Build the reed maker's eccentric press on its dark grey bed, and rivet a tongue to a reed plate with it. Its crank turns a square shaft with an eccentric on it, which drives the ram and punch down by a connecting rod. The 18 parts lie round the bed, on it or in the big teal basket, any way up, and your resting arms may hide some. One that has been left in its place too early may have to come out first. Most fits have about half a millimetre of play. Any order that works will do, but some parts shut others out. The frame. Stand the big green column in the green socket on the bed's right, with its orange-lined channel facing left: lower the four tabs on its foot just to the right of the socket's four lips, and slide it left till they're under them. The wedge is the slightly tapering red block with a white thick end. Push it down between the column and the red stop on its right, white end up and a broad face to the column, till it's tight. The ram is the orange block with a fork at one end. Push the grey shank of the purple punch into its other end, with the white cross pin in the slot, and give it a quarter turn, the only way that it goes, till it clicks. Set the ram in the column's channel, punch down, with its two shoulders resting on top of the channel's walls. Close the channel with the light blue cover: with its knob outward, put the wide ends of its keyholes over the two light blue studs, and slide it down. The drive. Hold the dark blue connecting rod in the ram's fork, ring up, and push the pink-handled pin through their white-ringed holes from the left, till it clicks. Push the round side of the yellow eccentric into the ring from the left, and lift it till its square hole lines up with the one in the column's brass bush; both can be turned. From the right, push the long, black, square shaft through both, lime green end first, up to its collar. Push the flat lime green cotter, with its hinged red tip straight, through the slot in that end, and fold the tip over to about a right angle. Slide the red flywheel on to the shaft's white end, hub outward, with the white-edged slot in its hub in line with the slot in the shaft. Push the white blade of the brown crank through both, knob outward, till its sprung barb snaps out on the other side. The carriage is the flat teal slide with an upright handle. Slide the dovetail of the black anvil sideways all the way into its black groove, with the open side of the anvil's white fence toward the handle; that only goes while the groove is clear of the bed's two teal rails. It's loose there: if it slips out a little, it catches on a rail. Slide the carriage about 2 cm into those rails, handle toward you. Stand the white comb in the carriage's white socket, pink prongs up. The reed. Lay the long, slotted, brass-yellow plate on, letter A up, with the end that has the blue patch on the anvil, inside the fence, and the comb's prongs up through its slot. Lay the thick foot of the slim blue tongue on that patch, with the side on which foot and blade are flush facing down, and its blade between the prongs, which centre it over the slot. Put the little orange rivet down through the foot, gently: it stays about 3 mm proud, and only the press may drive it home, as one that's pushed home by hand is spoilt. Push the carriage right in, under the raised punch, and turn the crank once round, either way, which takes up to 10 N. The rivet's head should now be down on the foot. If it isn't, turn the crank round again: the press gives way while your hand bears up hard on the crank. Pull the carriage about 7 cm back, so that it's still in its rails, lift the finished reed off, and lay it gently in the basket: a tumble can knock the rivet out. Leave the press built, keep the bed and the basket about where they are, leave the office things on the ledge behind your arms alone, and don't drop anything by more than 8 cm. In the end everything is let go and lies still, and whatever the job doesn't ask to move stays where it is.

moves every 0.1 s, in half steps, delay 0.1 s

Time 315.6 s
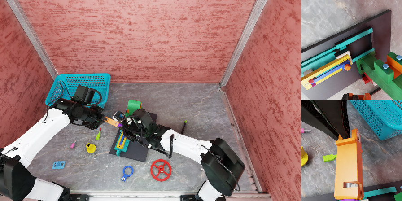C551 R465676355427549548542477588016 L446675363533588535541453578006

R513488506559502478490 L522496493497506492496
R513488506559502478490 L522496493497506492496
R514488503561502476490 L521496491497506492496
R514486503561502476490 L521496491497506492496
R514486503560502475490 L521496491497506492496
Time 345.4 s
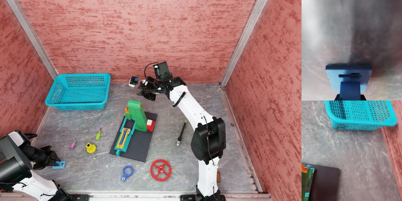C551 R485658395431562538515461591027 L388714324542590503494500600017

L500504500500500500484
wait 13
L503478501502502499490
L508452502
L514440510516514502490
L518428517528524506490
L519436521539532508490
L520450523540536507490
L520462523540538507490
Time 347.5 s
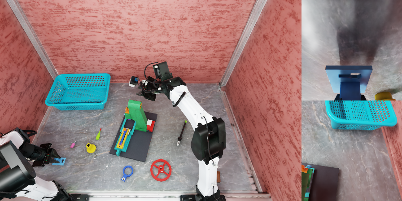C551 R485658395431562538515461591027 L390707327539591511506485599017

L522472522540538507490
L521474524543538510490
L517474529547540512490
L515472533548540514490
L514472536548540514490
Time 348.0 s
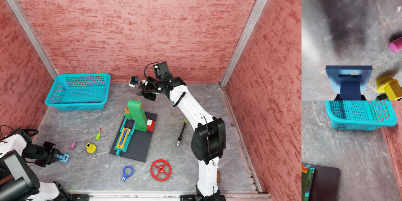C551 R485658395431562538515461591027 L394705329539589521529466590017

L515472538549540516490
L515472538549542516490
L515470538552542516490
L515470541552540516490
L518470541552540516490
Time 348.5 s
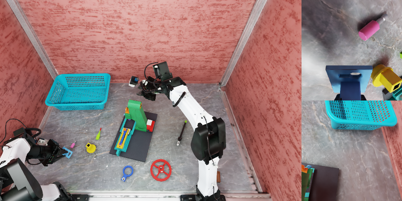C551 R485658395431562538515461591027 L398704333540586533550450570017

L518468541553540518490
L516466542553542518490
L514466543554542520490
L515464545554542520490
L518464546555540521490
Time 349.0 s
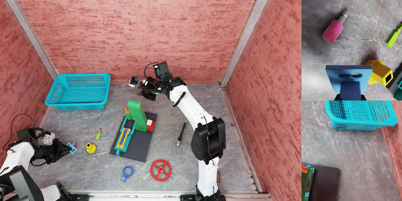C551 R485658395431562538515461591027 L403703337542580542568441544017

L518462546556540520490
L518460546558540522490
L518460548558540522490
L518460548559540521490
L519458550560540522490
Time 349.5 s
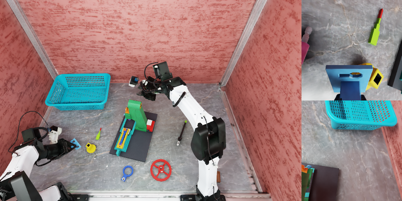C551 R485658395431562538515461591027 L407702342546573550580441513017

L519456550560540522490
L520452552563540523490
L519452550563540523490
L518452548560538522490
L516452547556534520490
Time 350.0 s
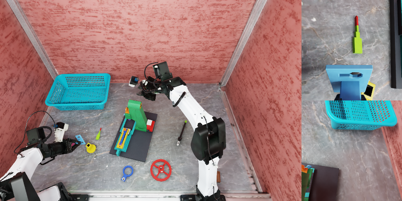C551 R485658395431562538515461591027 L412700347551565557584449482017

L514454543553530518490
L509460535542522513490
L508462531539520512490
L508462531539520512490
L511462531539522512490
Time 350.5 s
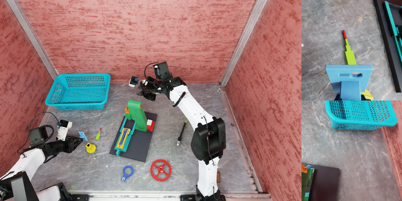C551 R485658395431562538515461591027 L414699350554558561584459464017

L512462533539522512490
L509462528533516510490
L504464524529512507490
L502466521523508506490
L500466519521508506490
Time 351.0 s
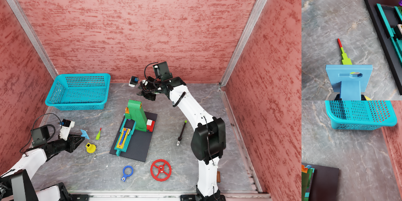C551 R485658395431562538515461591027 L416698352556555562583465456017

L501468516519506504490
L499468517519506504490
L498470516517506503490
L499474513514504503490
L497478509509502503490
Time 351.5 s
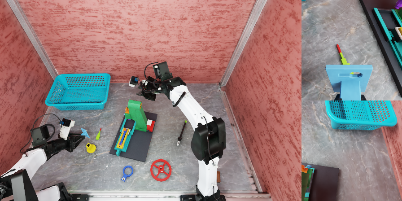C551 R485658395431562538515461591027 L416697353557552563582468452017

L497482509507500503490
L496486508
L498494504
hold
hold
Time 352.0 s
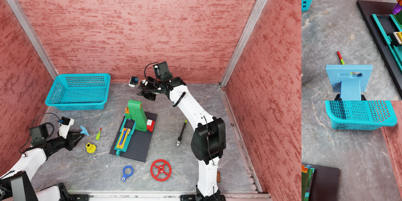C551 R485658395431562538515461591027 L416694354557551565582471450017

hold
L507500507511508505490
L515498516523518509490
L524494522534526516490
L530498523539530515490
L532498522543530517490
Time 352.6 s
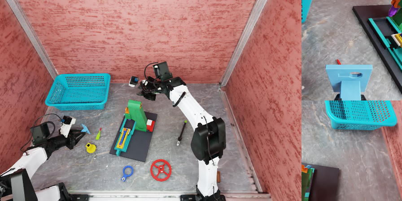C551 R485658395431562538515461591027 L418692358561545565578483439017

L532502522543530517490
L532504520543530517490
L533502521544530519490
L532502520545530518490
L534502518545530518490
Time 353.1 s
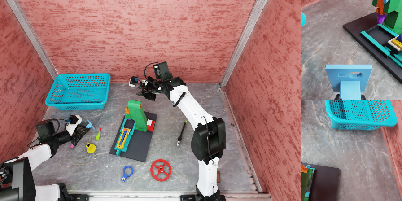C551 R485658395431562538515461591027 L424690363568535564565509425017

L532502520545528518490
L534500518547528517490
L533498521547528517490
L533496524550528517490
L532492527552526516490
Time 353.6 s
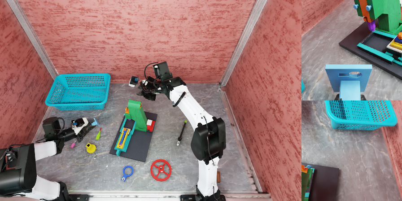C551 R485658395431562538515461591027 L430691367577526559549535420017

L533486528553526518490
L532488527553526515490
L532488527553526515490
L532494527550524515490
L534496526550524515490
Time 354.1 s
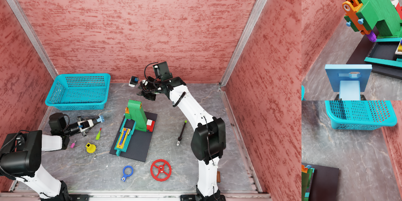C551 R485658395431562538515461591027 L436689373584516552532563429017

L534494526550522515490
L533498524549522513490
L533502524549522513490
L533504524548522511490
L533506524548520511490
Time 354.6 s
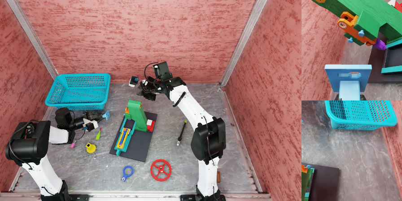C551 R485658395431562538515461591027 L442687379591508542516585449017

L534506523545520511490
L535506525545520511490
L537508526544518509490
L537514526544518509490
L537518526543516507490
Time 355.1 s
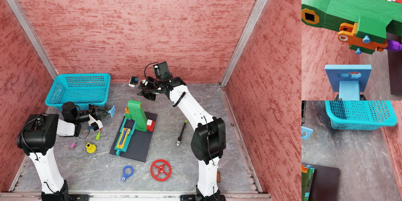C551 R485658395431562538515461591027 L449684385596502529504598479017

L538520521535514506490
L534520516527510504490
L530522509518506502490
L524522508511502502490
L514524507
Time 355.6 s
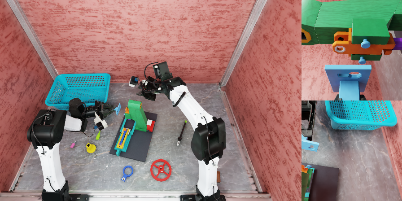C551 R485658395431562538515461591027 L456684388598499520500600501017

L513524506
L515526504493496500490
L519526504490496499490
L521526503490494499490
L515528504490494499490
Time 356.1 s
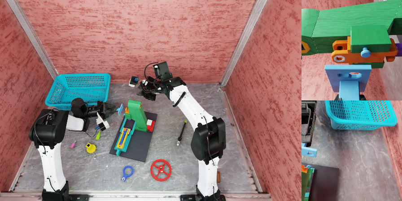C551 R485658395431562538515461591027 L459684387599499517500600505017

L507528507490492499490
L501528512488490501490
L499528513488490501490
L499530513487490499490
L501530512486490500490
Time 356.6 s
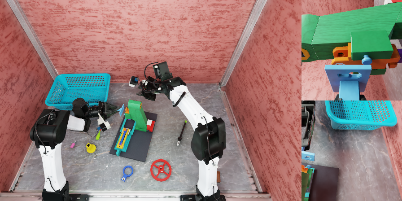C551 R485658395431562538515461591027 L460684387599499517500600506017

L499526510486492500490
L501518504488494501490
L500512500492496498490
L501510497493500500490
L499506496
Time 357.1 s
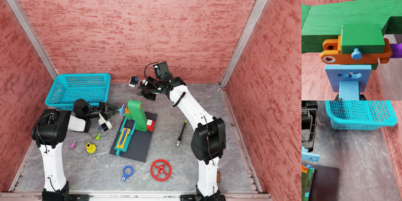C551 R485658395431562538515461591027 L460687388598500521500600501017

L501500497
L501498497
L501498497
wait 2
L505498497
L508498494
L512498492
L512498492
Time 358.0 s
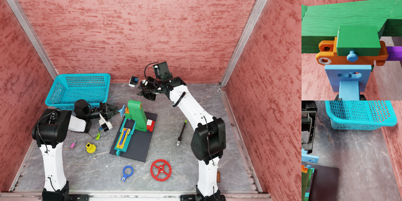C551 R485658395431562538515461591027 L461688387598500520500600499017

L508496494
L506494498
L504492499
L503492501
L503492501
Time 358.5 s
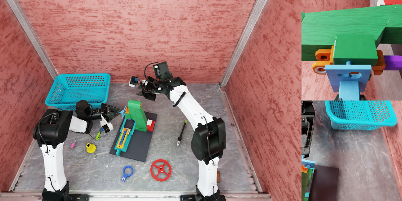C551 R485658395431562538515461591027 L462688386598501519500600498017

L501490502
L501490502
L499490503
L501490502
L501490502
L500490500
L500490500
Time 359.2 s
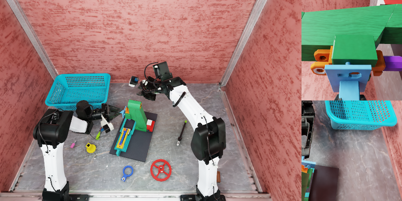C551 R485658395431562538515461591027 L462688387598501520500600498017

L500490500
L500490500
L500490500
L500492500
L500494500
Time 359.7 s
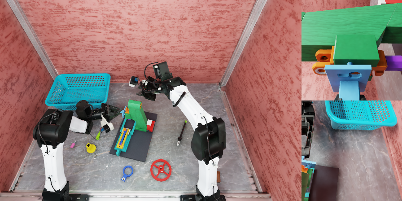C551 R485658395431562538515461591027 L462688387598501520500600499017

L500498500
hold
hold
L498498501
L497498502
L497496502
L497496502
L497496502
L497496502
L497496502
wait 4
L504500502
L507500500
L507500500
L507500500
L510500501
L512500499
L512500499
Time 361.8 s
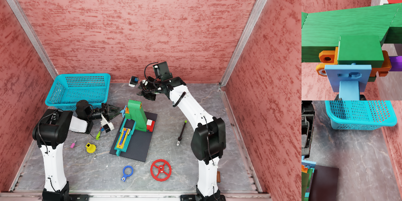C551 R485658395431562538515461591027 L463687387598500521500600500017

L513500498
L512500497
L512500497500502500490
L511500498
L507500500
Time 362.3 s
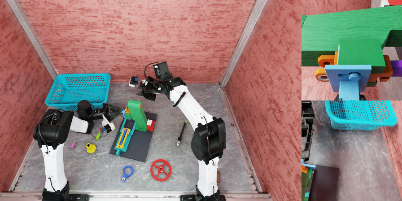C551 R485658395431562538515461591027 L464687386598500520500600500017

L504500499
L504500499
L504500499
L504500499
L504500499
L504500499
L504500499
L504500499
L504500499
L504500499
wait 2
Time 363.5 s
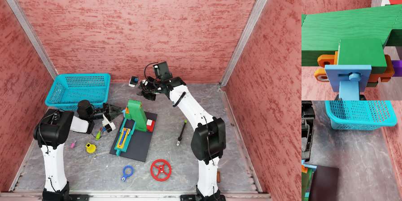C551 R485658395431562538515461591027 L465687387598500521500600500017

L501502497500502500506
L499502496
L498506497
L497508495
L498512497
L498516497
L498518497
L498522497
L498526497
L498528497
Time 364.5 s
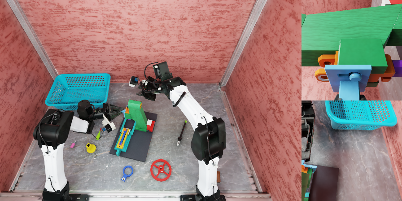C551 R485658395431562538515461591027 L465687387598500521500600501018

L498532497
L498534497
L498534497
L498534497
L498534497493502500500
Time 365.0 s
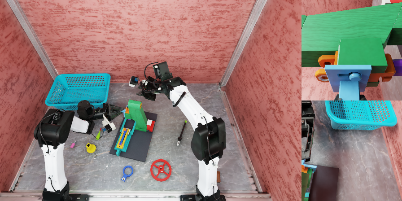C551 R485658395431562538515461591027 L465687387598499521500600503018

L498534497493502500500
L497532495493500500500
L497528495491500501500
L498528497489500502500
L498528497489500502500
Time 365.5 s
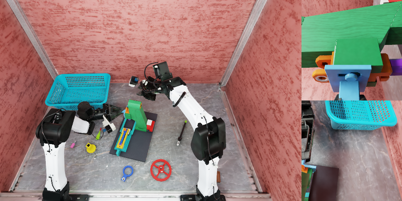C551 R485658395431562538515461591027 L465687387598498520501600505018

L498526497489500502500
L498520497489500502500
L499506496
L499506496
L499506496
L498506497
L499506496
L499506496
L498506497
L499506496
L499506496
L499506496
L497500499498498501490
L493496504502498499490
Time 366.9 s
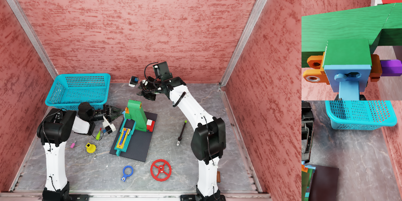C551 R485658395431562538515461591027 L464690387598499520501600503017

L495496503502498499514
L495496503502498499511
L495496503500498500508
L494486506
L494486506
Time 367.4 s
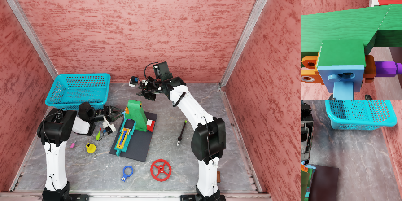C551 R485658395431562538515461591027 L464691386598500520500600501028

L494486506
L485486503
L476486499504500499500
L470488494
L467488493
L462488494
L463488495
L465488494
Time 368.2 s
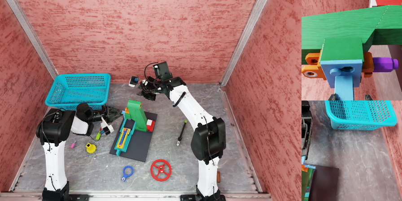C551 R485658395431562538515461591027 L461691385598499519500600502028

L466488496
L467486498
L477478501506498498500
L486476500507498500500
L491476501509498499500
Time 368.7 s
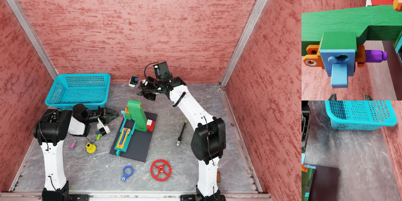C551 R485658395431562538515461591027 L457693384598500519500600499028

L492474503509498499500
L491470504512498499500
L491470504512498499500
L493470504512498499500
L495474503511498498500
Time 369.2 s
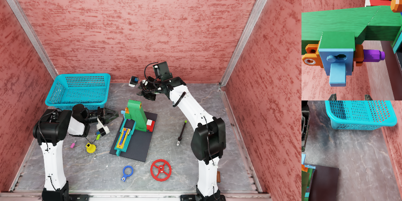C551 R485658395431562538515461591027 L456692385598500520500600499028

L498480501509500499500
L498490501
L498496501
L499496503
hold
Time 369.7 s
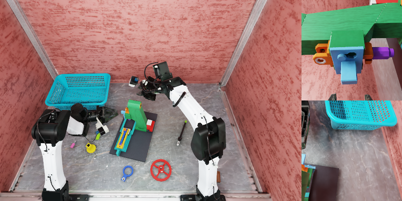C551 R485658395431562538515461591027 L456690385598499520500600503028

hold
L506492484487490502540
L513488465472480504540
L516488448462472508530
L516496448459468510508
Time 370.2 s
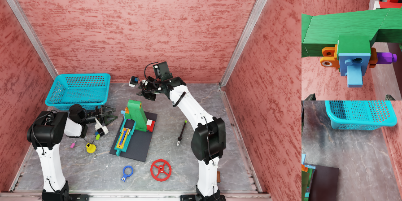C551 R485658395431562538515461591027 L456685379597502526500600494070

L516516451453466512500
L512534453447464514500
L510540453445462515500
L510540453445462515500
R485488484485504503500 L507542452443462516500
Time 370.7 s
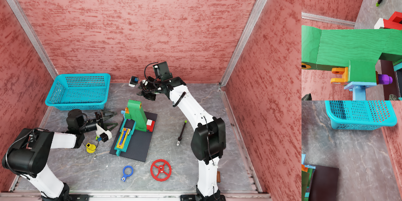C551 R485658395431562538515461591027 L460682367590515542497596472074

R470476469468506507500 L504546452442462514500
R461464459456510510500 L501550451441460515500
R453472450447512511500 L502554448441460515500
R452500438436512509500 L500556450441460515500
R455518436431512507500 L497558449442458517500
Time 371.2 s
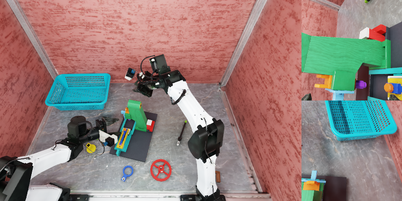C551 R479646389429562533523476594027 L463682356580532551500585447074

R457526435431512505500 L495560448442458517500
R458528432431512505500 L494560447443458519500
R456530430434512505500 L491556451444458518500
R455532429434512505500 L491548453447458518500
R455538429436512504500 L494536458452458518500
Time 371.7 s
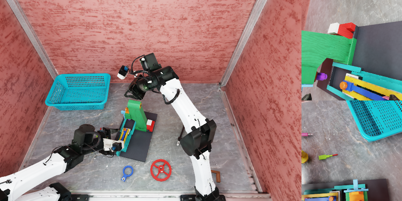C551 R472647378428567516530510595027 L465688344566555552507564424074

R454538430437512506500 L497528459453458516500
R454546427438514505500 L497528456455458515500
R455556424437514503500 L497530456456458517500
R458548422443514504500 L497532456456458517500
R457524421451514509500 L497536456456458517500
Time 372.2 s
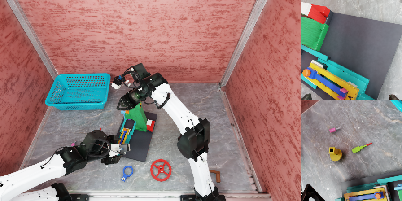C551 R464660366430571496540543581027 L467691334551572546519543412074

R469494442467510512500 L493530471469468515500
R471496445470508513500 L494530473471470514500
R470510443469508511500 L497528473471472514500
R474520443469508508500 L504524473473476513500
R473526437471506507500 L507528467471476514500
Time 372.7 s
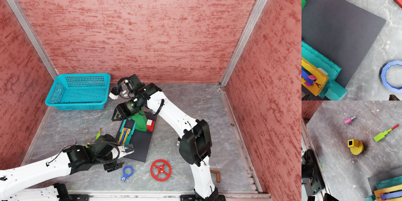C551 R459666355429569486545561566027 L468695327540584538533525409074

R476520442474504508500 L504530466471476514500
R481512450478504507500 L505528468474478515500
R485494469488502508500 L503530469473478513500
R488484482494500509500 L503528469473478513500
R494478487498498508500 L506530470474480512500
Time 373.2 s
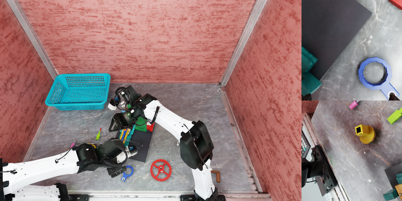C551 R456672348428567481548568556027 L470698321531591528545512412074

R496480486500498507500 L505524475482486512500
R498482487499496506500 L503522476483490511500
R500484486499496506500 L503520479485492510500
R498486487499496506500 L504522481485492510500
R499492488 L506524479483494511500
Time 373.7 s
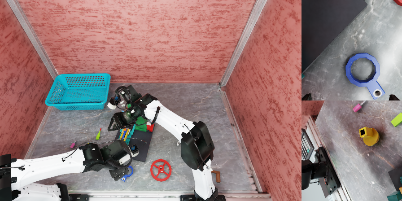C551 R456670347426565480546569556027 L470701318526594522553505415074

R498498494 L506524479484494513500
L506522479486494512500
L503518483489498509500
R501504502 L501514487492500510500
R501504502 L499512491494502509500
